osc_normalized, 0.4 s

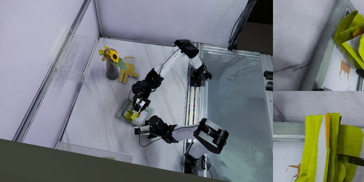R 351 74 44, 28 52 -81, 95 -24 17, 32. L 294 161 34, 65 -38 -66, 17 -77 61, 0. Camera 232 718 1264, 10 -54 -84, -98 -18 0

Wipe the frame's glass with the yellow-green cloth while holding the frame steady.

[-0.093, 0.025, 0.001, -0.006, -0.002, 0.001, 0.39, 0.000, 0.000, 0.000, -0.001, -0.001, -0.001, 1.00]
